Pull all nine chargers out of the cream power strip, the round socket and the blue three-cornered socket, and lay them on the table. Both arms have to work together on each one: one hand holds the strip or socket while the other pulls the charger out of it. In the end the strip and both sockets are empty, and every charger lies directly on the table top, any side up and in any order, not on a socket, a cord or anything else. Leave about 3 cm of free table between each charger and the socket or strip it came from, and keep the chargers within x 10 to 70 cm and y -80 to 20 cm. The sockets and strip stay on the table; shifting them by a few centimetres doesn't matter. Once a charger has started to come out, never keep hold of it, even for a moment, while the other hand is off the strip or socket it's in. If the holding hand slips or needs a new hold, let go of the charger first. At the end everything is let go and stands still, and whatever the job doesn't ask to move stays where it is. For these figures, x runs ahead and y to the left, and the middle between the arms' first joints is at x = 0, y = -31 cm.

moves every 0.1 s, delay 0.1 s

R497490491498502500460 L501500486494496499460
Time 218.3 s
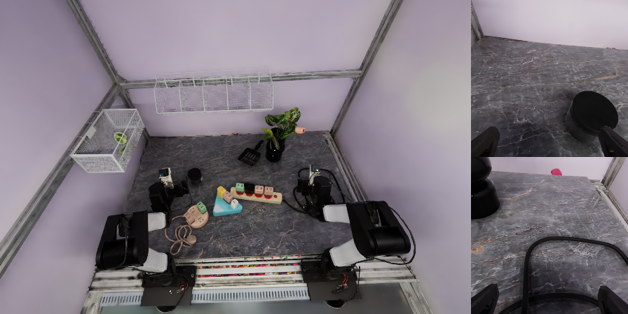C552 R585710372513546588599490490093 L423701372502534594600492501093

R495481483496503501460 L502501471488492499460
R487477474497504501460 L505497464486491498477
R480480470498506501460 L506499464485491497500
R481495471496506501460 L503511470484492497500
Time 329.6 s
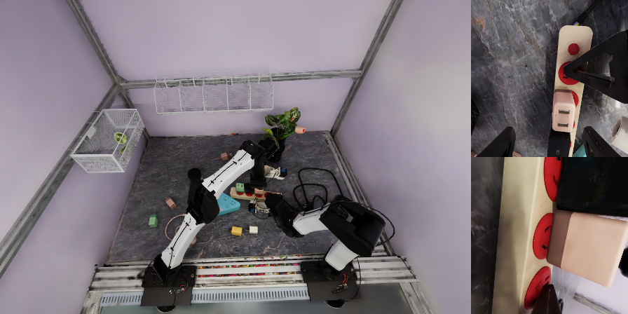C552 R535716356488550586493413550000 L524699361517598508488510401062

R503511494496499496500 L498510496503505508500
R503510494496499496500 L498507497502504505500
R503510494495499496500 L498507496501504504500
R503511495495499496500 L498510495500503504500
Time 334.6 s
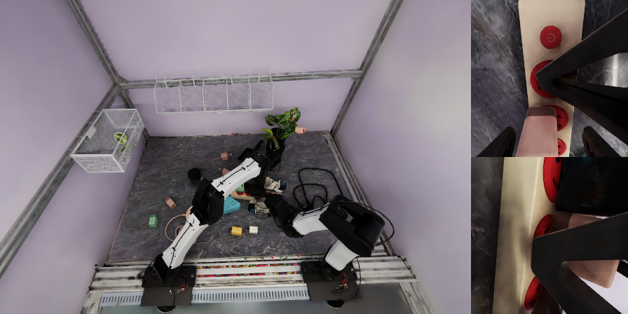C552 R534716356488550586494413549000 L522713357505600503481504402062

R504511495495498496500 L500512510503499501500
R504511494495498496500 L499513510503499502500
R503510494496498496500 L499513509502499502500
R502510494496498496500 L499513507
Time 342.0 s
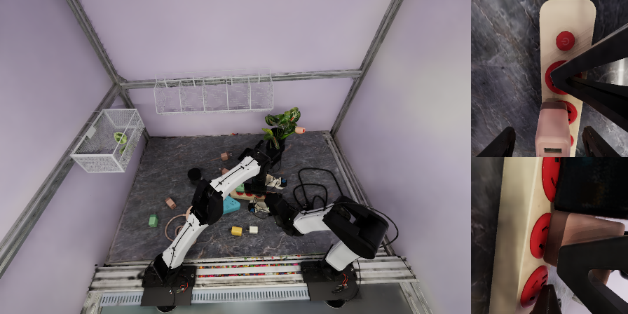C552 R535715356488552585491414551000 L523711359507600507482508402062

R504514493496499498500 L500516498
R503512494496499498500 L500516498
R503512494496499497500 L500514498
R503511494496499497500 L499513499
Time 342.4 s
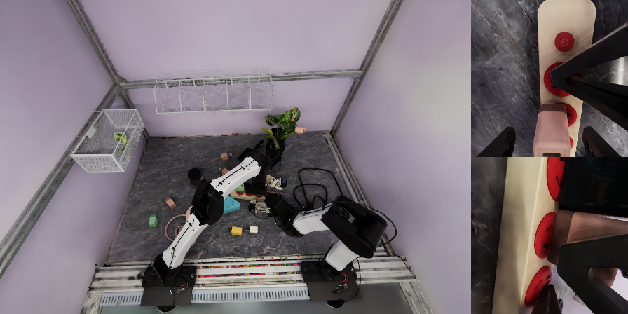C552 R535716356488551585492414551000 L523712359506600507482508402062

R504511495496499497500 L499510499
R504511495496499496500 L500507499
R503510495496499496500 L500504500
R503510495496499496500 L501502500
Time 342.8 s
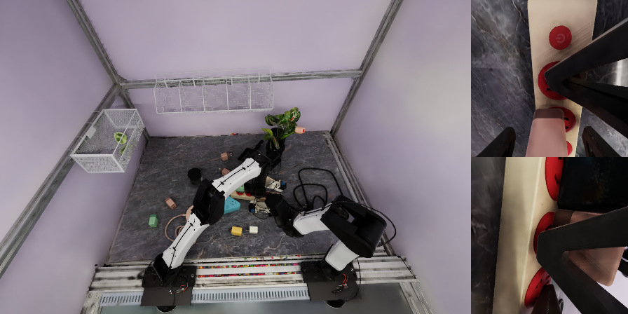C552 R535716356488551585493414550000 L522714358504600505481506402062

R503509495496499497500
R503509496497499497500
R503509495497499497500 L502500500
R503509495497499497500 L502500500
R503509495496499497500 L502500500
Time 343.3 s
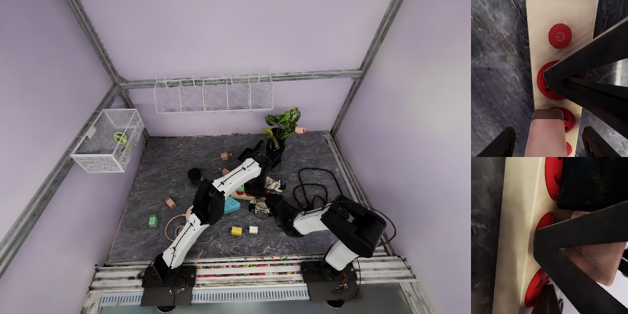C552 R535716356488551585493414550000 L522715358503600505481506402062

R503509496496499497500 L502500501
R503509495496499496500 L502500501
R502509495496499496500 L502500500
R502509495496499497500 L502500500
R503509496496499497500 L502499501
R503509496496499496500 L502499501
R503508495496499496500 L502497500
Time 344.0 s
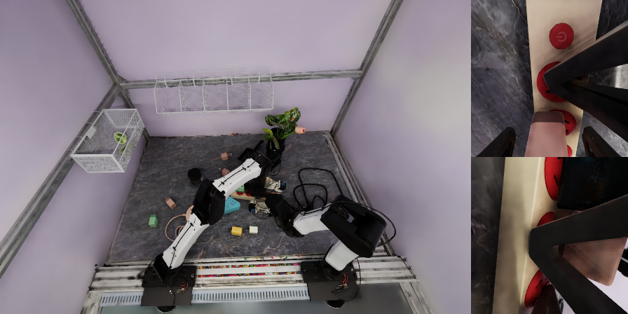C552 R535716356488551585493414550000 L522716358503600505482505402062

R502509495496499496500 L502495500
R503509495496499496500 L502495500
R508521488491498493500 L503495500500501498460
R513534480486497489500 L504495500500501498460
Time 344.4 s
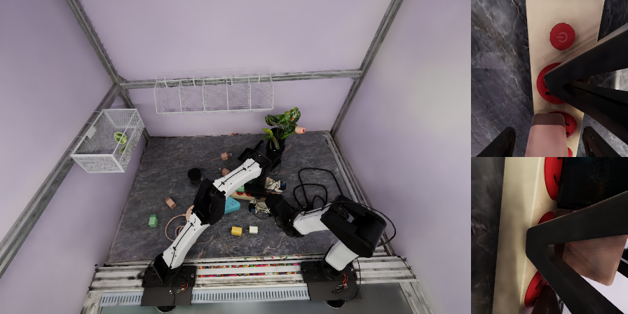C552 R535716356488551585493414550000 L522716358503600505482505402053

R515539477484496488500 L503495501500500499460
R516542475482496487500 L500496501500500500474
R517544473481496486500 L500496501500500500474
R516544472481496486500 L504482504504500497474
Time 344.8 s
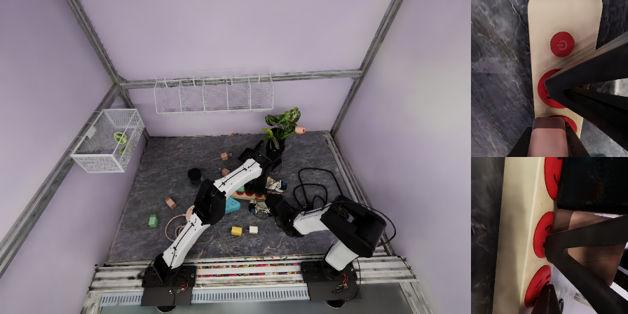C552 R535716356488551585493414550000 L523716358504600505482505402027

R516544472481496486500 L507468508507500493490
R517544473481496486500 L511455511509500490490
R518544473481496486500 L510445510510500489490
R517544473481496486500 L510436510511501488490
R514537477484496488500 L509439509510500489490
R511531481487497490500 L508446508510500490490
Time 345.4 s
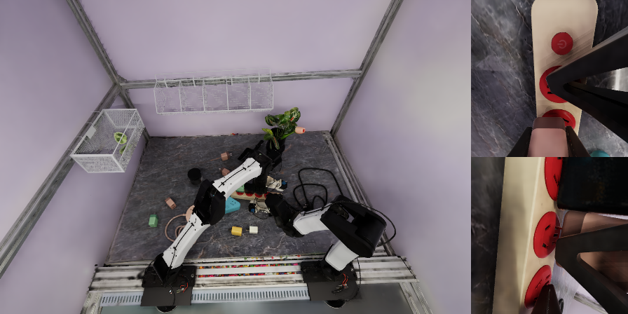C552 R535716356488551585493414550000 L524712359506600506482507402027

R510527484489497492500 L502464504506500494490
R508524486490498493500 L493481500
R507521488491498494500 L490488500501499502490
R506519489492498494500 L489488500
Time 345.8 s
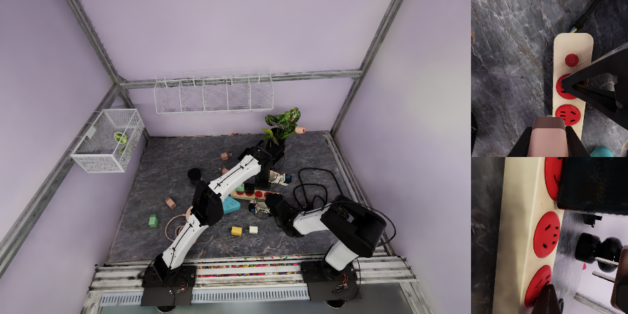C552 R535716356488551585493414550000 L528704360514598512482514403027

R506518490493498495500 L489488500
R505516491494498495500 L489489501
R504513493495498496500 L489489501
R503511494496499497500 L489489500
R503510494496499497500 L489489501
R502510494496499497500 L489489501
R503510494496499497500 L491489501
R503510495496499497500 L494491500
R504510495496499497500 L496495501
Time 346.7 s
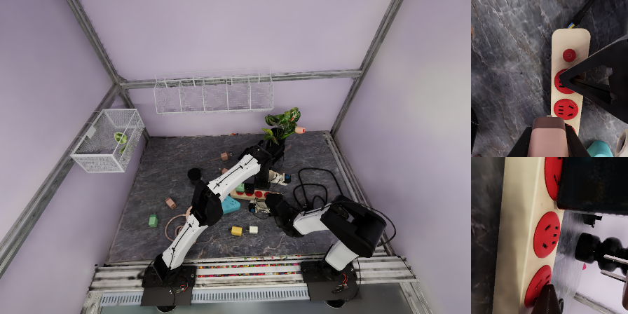C552 R535716356488551585493414550000 L527702360513598512482514403027

R504510495496499497500 L498499501
R503510494496499497500 L499503501
R502510494496499497500 L499504501
R503510494496499497500 L500504501
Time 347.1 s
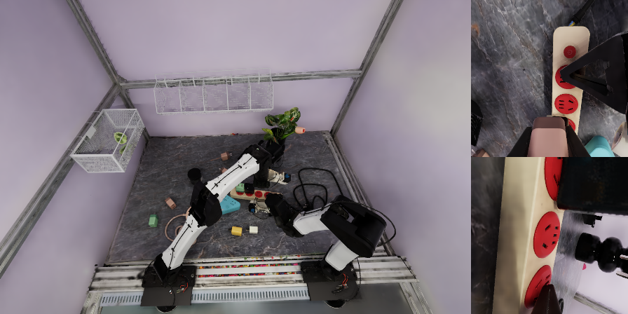C552 R535716356488551585493414550000 L526700360513598513482516403027

R504510495496499497500 L500503501
R504510495496499497500 L500504501
R503510494496499497500 L500503501
R502510494496499497500 L500503501
R503510494496499497500 L500503501
R504510495496499497500 L500503500
R501496498499499500500 L503500507500501496490
R499481501503500503500 L506497514500501492490
R496466504506500506500 L510494519501502488490
R495465506507500507500 L511494517501502488490
R494452509510501509500 L512497522502503486490
R491439512514501512500 L512500526502504485490
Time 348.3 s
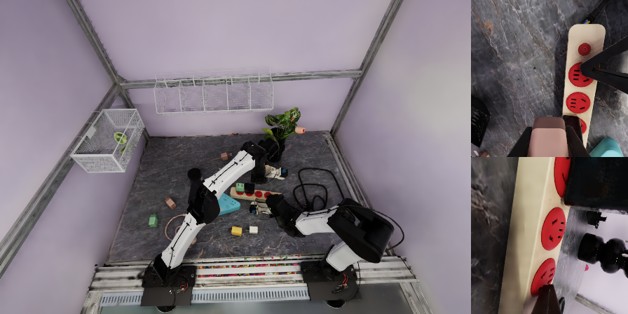C552 R536716353488554583490416554000 L525699365519597514485517403027

R490442513515502513500 L507505529499505485490
R489452515514502512500 L503507531498505486490
R489461516512502510500 L500511527496505486490
R490462517512503509500 L499516522495506486490
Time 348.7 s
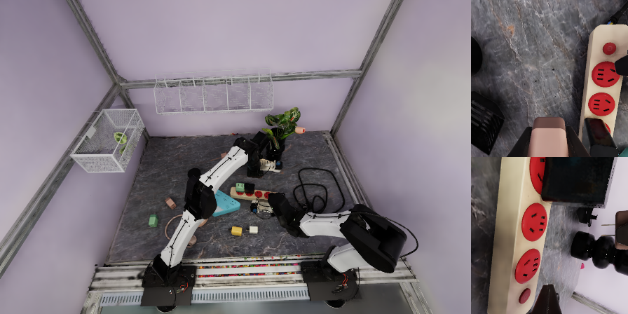C552 R536711353486552584493415552000 L523700374530594513486518403027

R484461518511503509500 L498514514493506487490
R479461519511503508500 L497512510492506487490
R476463518510503507500 L497512507491506487490
R476466515509503506500 L496512505491506487490
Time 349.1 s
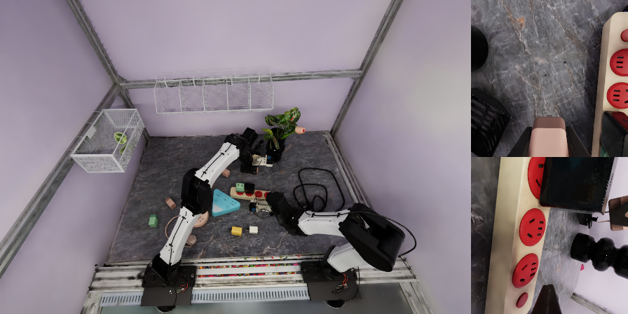C552 R534710354486553583491416553000 L518702380539592507487513402027

R478468514509504506500 L497512505491506487490
R479469514508504506500 L498513505491506487490
R479469514508504506500 L500511504493506485490
R478469514508504506500 L501506504495505484490
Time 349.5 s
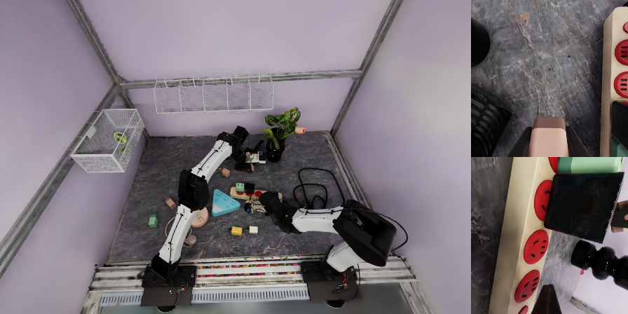C552 R529711354487557581487418555000 L514705384548588500486508401027

R478471513509504506500 L501507502495505483490
R478473512509504506500 L502505503497505483490
R484474512509504507500 L503502504498505483490
R488472512510505509500 L503502503498505483490
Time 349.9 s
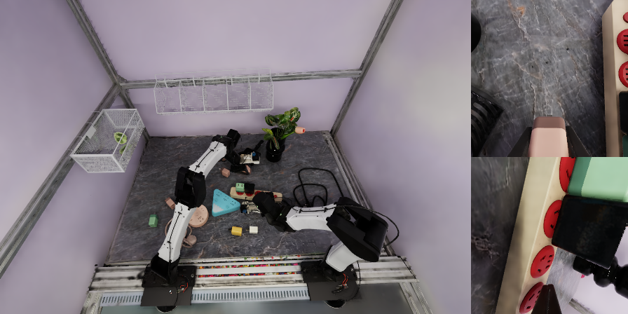C552 R526713353489560579483420558000 L510711385557582493486501401027

R490469514511505510500 L505502503499504483490
R489467515511504510500 L505507501498504484490
R489467515511504510500 L506508500498504486490
R488467515511504510500 L507505501500504487490
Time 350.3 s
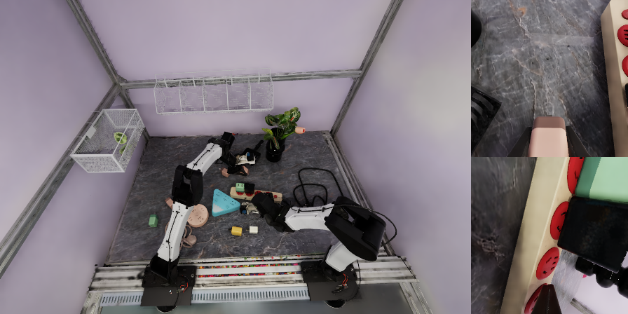C552 R526714353490561579483421559000 L508714386565576490485500401027

R488467515511504510500 L507507500499503489490
R488467515512504510500 L506511497498503492490
R488469514511503510500 L506510497498503494490
R490473511509502509500 L506511496498502495490
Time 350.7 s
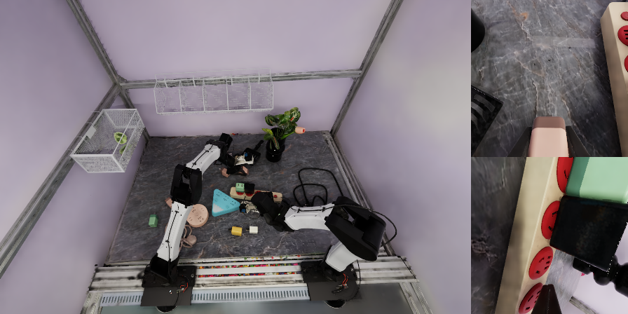C552 R525712354491558581485419557000 L508715387569572490484501401027

R492479508507501507500 L505514495497502496490
R495485505505501505500 L504514495497502497490
R497491502503500503500 L505510496497502497490
R499497500 L504509496497502497490
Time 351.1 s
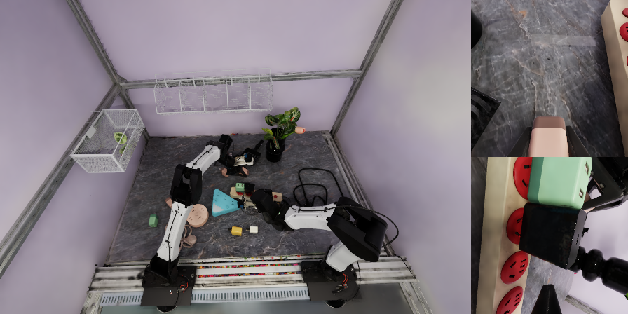C552 R523706356489552585491414551000 L508717386569571490484501401027

L505509496498502496490
L505507497498502496490
R501503499 L505507497498502496490
R501503499 L504505497498502497490
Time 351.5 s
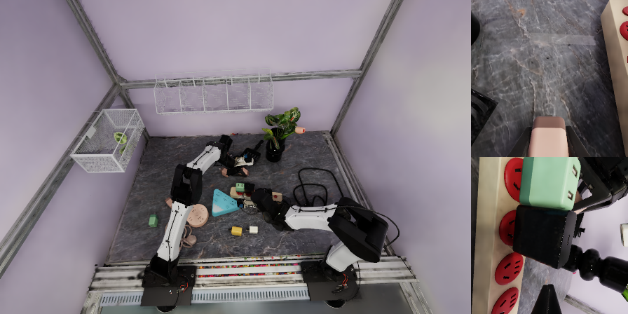C552 R523705357488551585492414550000 L508718386570571489484500401027

R501503499 L503503498
R501503499 L502500499
R501503499 L502498501
R501503499 L501498501
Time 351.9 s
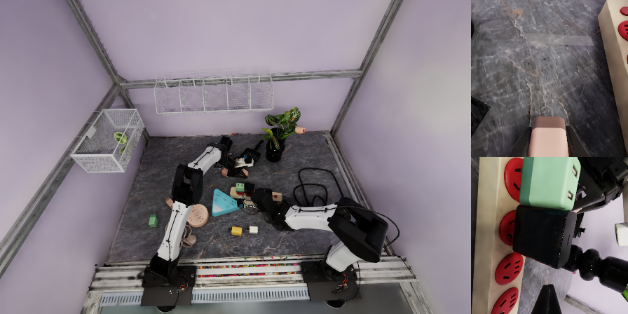C552 R523705357488551585492414550000 L509719385571569487482499402027

R501503499
R500502499 L501498501
R500502499
R501502499
R501502499
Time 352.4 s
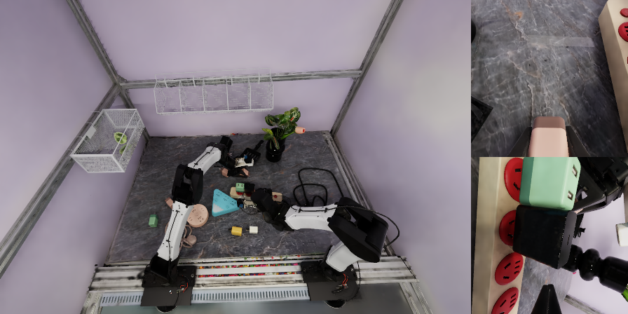C552 R523705357488551585492414550000 L509719386571569487482500402027

R501502499
R501502499
R498505501500500501500 L500496500500500500537
R496507503 L500492501501500500537
R495512505 L498483497498499501530
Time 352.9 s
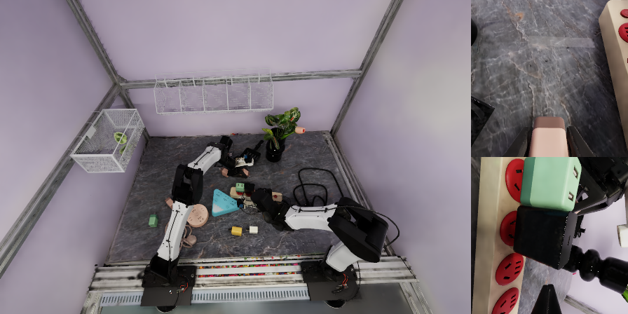C552 R522705357488551585492414550000 L509718386571569488482501402047

R494516505 L495476492496499503500
R494517505501500501500 L494464490497499506500
R494514505 L493454490499499508500
R496511504 L492455492500499509500
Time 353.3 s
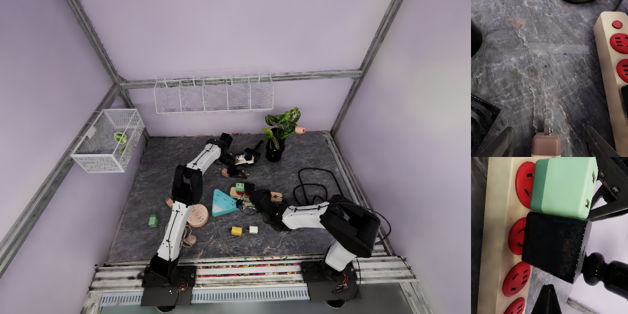C552 R521709357488551585492414550000 L509712386571569487482499402062

R497512503 L490452489503499510500
R498514502 L489453484504499511500
R499515502 L489459481504499511500
R501517501499500500500 L489459480507499511500
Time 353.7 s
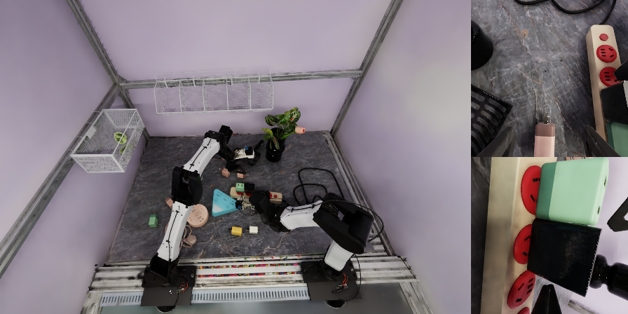C552 R521712358487550586492413549000 L508702384566574488482499402062

R501517500499500499500 L488459479510498512500
R502517498497500498500 L485468473509498514500
R503518496496500497500 L484477471508497516500
R503516496496500497500 L484488474506497517500
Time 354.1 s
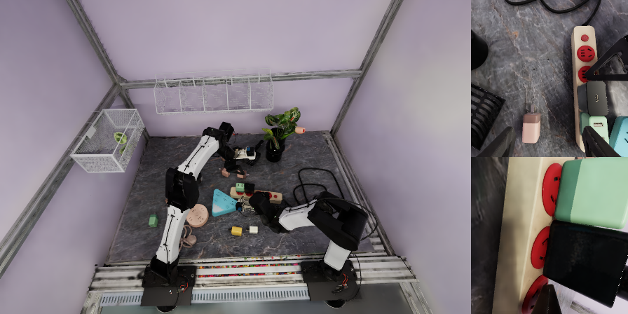C552 R521715357487551585491414550000 L505692377558581491481503402062

R504517495496500496500 L484495477505497518500
R505516496496500497500 L484502481505497518500
R505514497497500497500 L483506480504497518500
R504514497497500497500 L484509482504497518500
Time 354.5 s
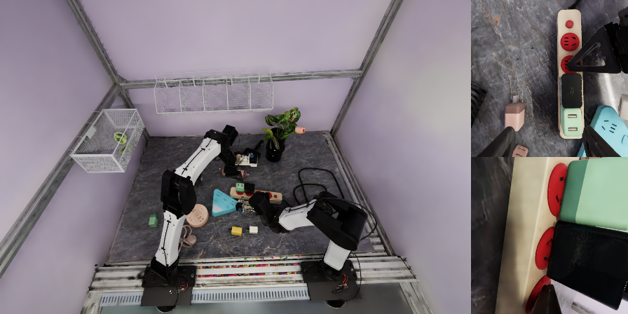C552 R521716357487552585491414551000 L503694369546589492480501402062

R504514497497500497500 L486511486504497517500
R504514497497500497500 L489511491505497515500
R504514497497500497500 L490510495505497514500
R504514496497500497500 L493507499506497510500
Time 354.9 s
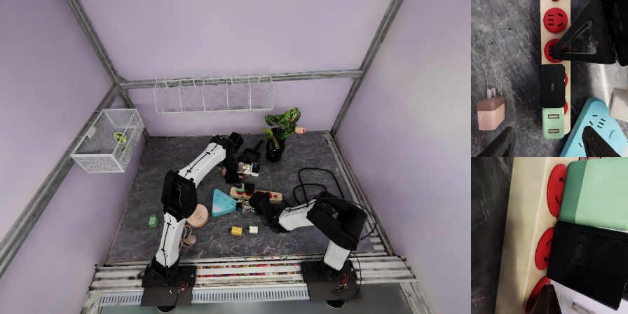C552 R521716357487551585491414551000 L501700363532594491480497402062

R504513496496500496500 L495506501506497507500
R505513495496500496500 L495509501505497505500
R506513495496500496500 L496508502505498503500
R505512495496500496500 L496508503505498502500
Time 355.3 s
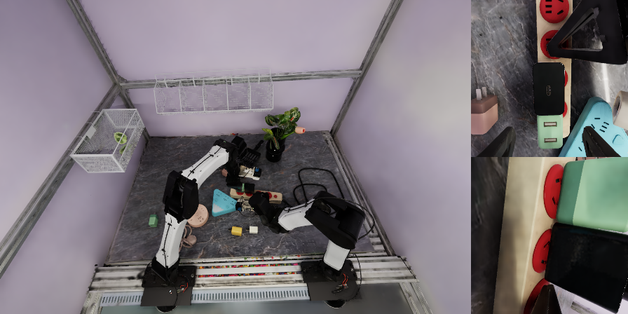C552 R520716358487550586492413550000 L501705362527596492480497402062

R505511495496500496500 L497507503505498502500
R505511495496500496500 L496507503505498502500
R505512495496500496500 L496507503505498502500
R505511495496500496500 L496508502504498502500
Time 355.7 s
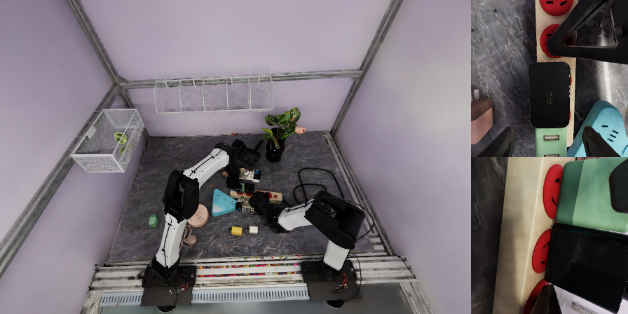C552 R520716358487550586492413549000 L501709362526596493480498402062

R505511495496500496500 L496506502504498502500
R505511495496500496500 L497504502504498502500
R505511495496500496500 L496504501503498502500
R505511495496500496500 L495505499502498503500
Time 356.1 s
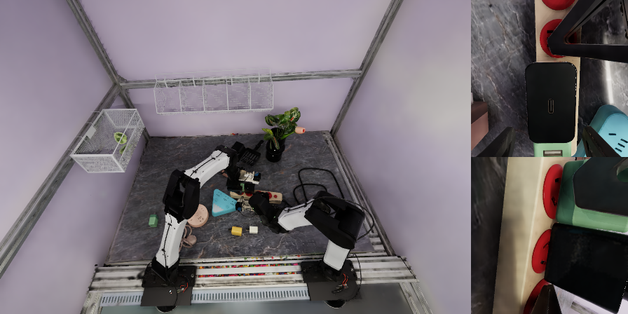C552 R520716358487550586492413549000 L501712363527596493481499402062

R506511495496500496500 L494506498502498503500
R505511495496500496500 L493506497501498503500
R505511495496500496500 L493504498501498503500
R505511495496500496500 L494501499502499503500
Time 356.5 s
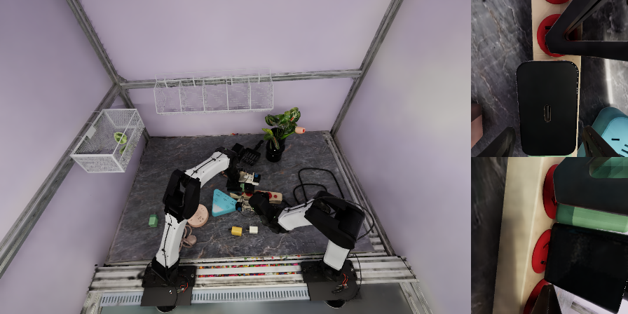C552 R520716358487550586492413549000 L501714362526596493481498402062

R506511495496500496500 L495500500502499503500
R506511495496500496500 L495500499502499503500
R505511495496500496500 L494500499502498503500
R505511495496500496500 L494500499502498503500
R505511495496500496500 L495498499502499503500
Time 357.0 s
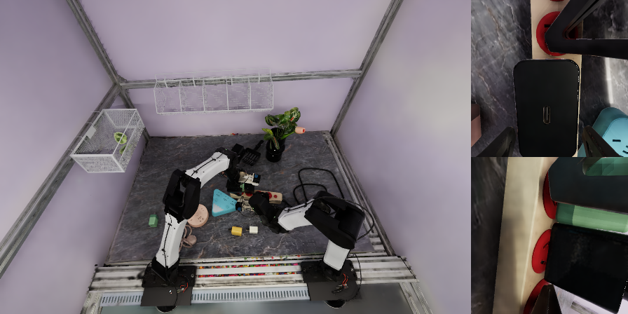C552 R520716358487550586492413549000 L500715362526596493481498402062

R506511495496500496500 L498495501
R505511495496500496500 L500493501
R505511495496500496500 L500493501
R505511495496500496500 L500493501
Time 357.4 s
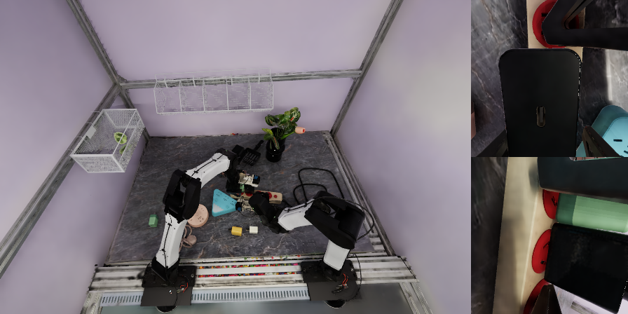C552 R520716358487550586492413549000 L499716362523597494482498402062

R506511495496500496500 L500496501
R506511495496500496500
R505511495496500496500
R505511495496500496500
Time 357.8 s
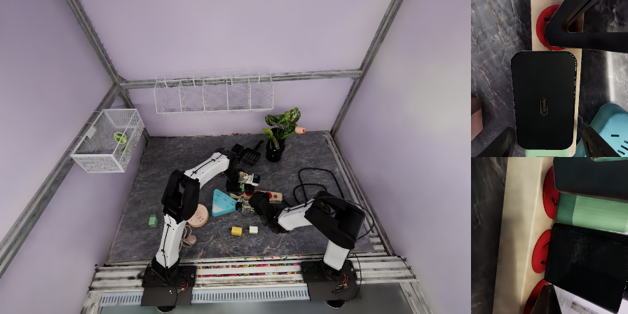C552 R520716358487550586492413549000 L499714362524597495482500402062

R510524488491498492500 L502501501499500500460
R515537481486496488500 L503501502499500500460
R515540478484496487500 L504501502499500500460
R516543476483495486500 L503501501499500500474
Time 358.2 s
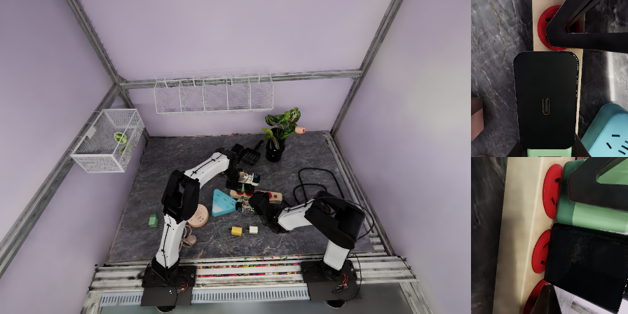C552 R520716358487550586492413549000 L499714362524597496482500402027

R518546474482495485500 L503501501499500500474
R518545475482495485500 L509488504502500496474
R518545475482495485500 L515474508504500492490
R518545474482495485500 L519462511507501489490
R517545474482495485500 L519453510506501489490
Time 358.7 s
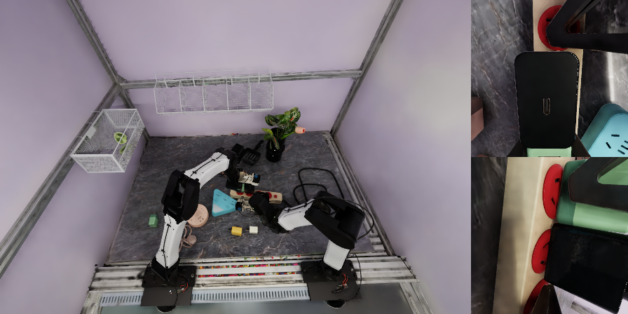C552 R520716358487550586492413549000 L499714362524597496482500402027

R517545474482495485500 L518444508506501488490
R515538479485496487500 L516449507505501490490
R512532482487496489500 L513467503503501492490
R510528485489497491500 L511485498499501494490
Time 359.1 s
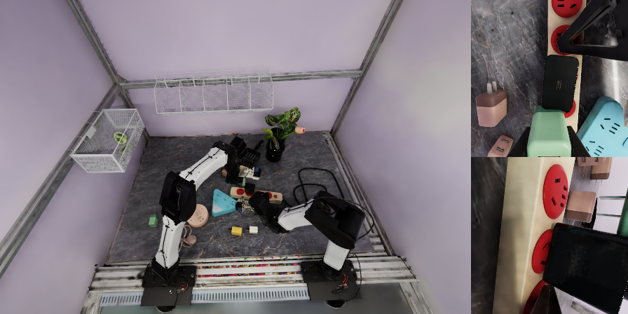C552 R521716358487550586492413549000 L501703365527596501483505402027

R509525487490497492500 L509494496498501495490
R507522489492497493500 L507496497498501497490
R506520490492497494500 L506496498498501498490
R505519490493497494500 L505496498
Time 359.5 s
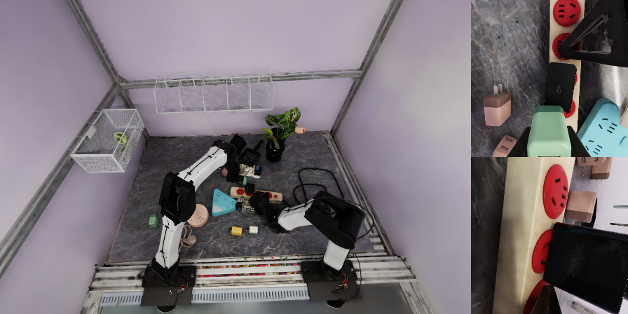C552 R521716358487550586492413549000 L502701364529596501482506402027

R504516491494498495500 L505497499
R503513493495498496500 L505499498
R503511494496498497500 L505500499
R503510495496499497500 L504501499
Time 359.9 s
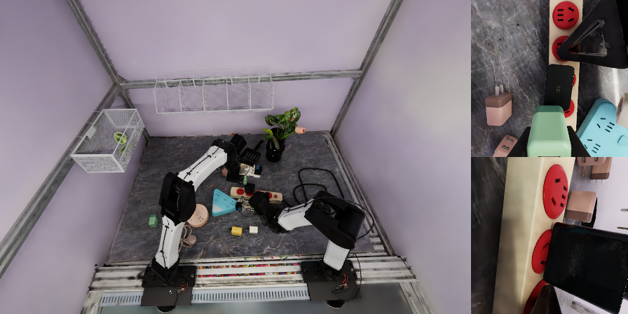C552 R521716358487550586492413549000 L502700364530595500482506402027

R503511495496498497500 L502503499
R503511495496498497500 L500505499
R503511494496498497500 L499506500
R502511494496498497500 L499506500
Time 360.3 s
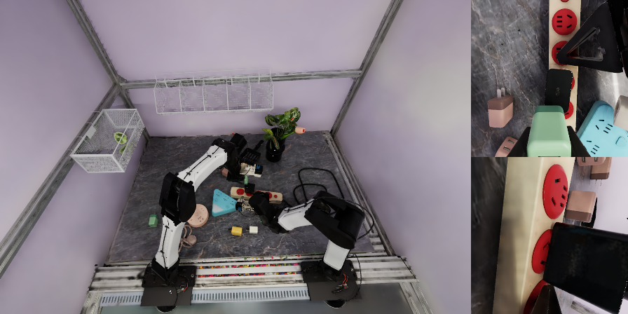C552 R521716358487550586492413549000 L503699364531595500482506402027

R502511494496498497500 L500505500
R502511494496498497500 L499502500
R503511494496498497500 L499501501
R503511495496498497500
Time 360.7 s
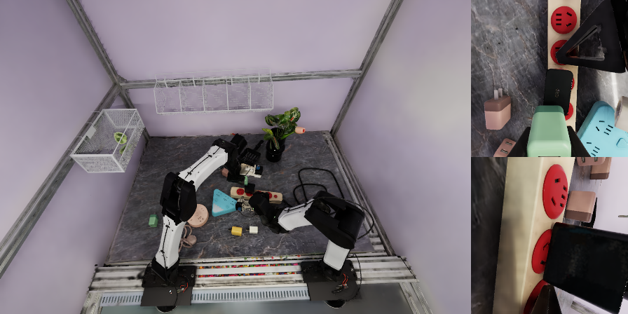C552 R521716358487550586493413549000 L503700364531595499482505402027

R503511494496498496500
R502511494496498496500
R502511494496498496500
R503511495496498496500
R503511495496499496500
R501496498499499500500 L499494507503499496490
R499481501502500503500 L498488514506498492490
R497467504505500507500 L497482519509498488490
R496465504506500507500 L497479518509498488490
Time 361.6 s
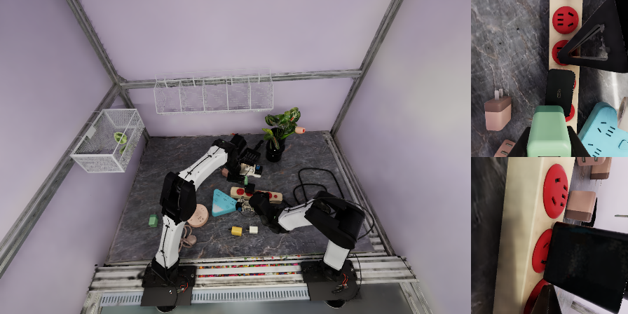C552 R521716358487550585492414550000 L503701365532595499483505402027

R493456506508501510500 L490476526511498487490
R491446509510501512500 L486477533511498487490
R490440510512501514500 L482481535511498487490
R489445512512501514500 L478482538512498488490
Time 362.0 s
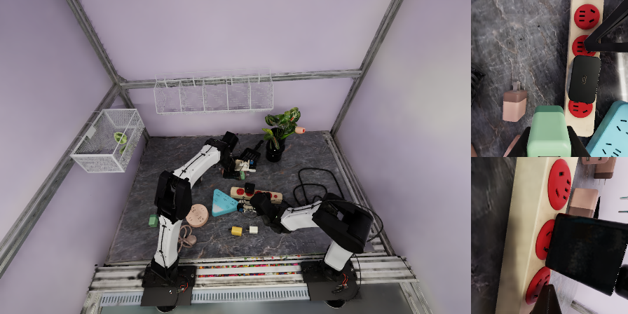C552 R522714356487553584490415552000 L499700372541591505488511401027

R488455511511501513500 L479483538512498488490
R488463511510501511500 L480482539513499488490
R489464511510501511500 L487484528511500490490
R489464511510501511500 L486487529511500490490
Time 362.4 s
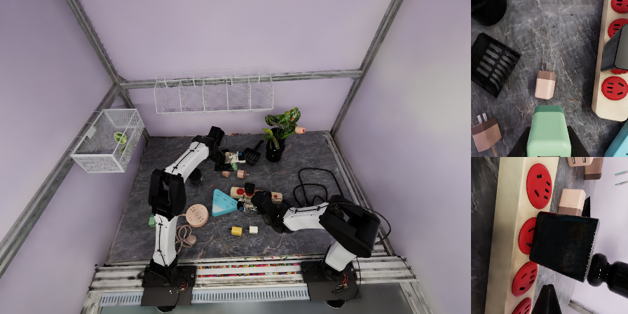C552 R522711356486551585492414550000 L490698384548586515494520402027

R490465511510501510500 L485489531511500490490
R490465510509501510500 L483491533511499490490
R494468509508501508500 L478494538511498489490
R498470507506501506500 L477496540512498488490
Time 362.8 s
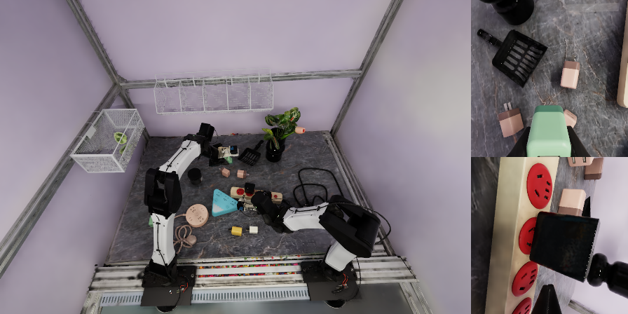C552 R522711356486551585492414551000 L484695392555580523499528404027

R498470507506501506500 L484496533511499489490
R501470507505501505500 L484493534512499488490
R503471507505501504500 L483492535513498487490
R504472508505501504500 L481495536513498486490
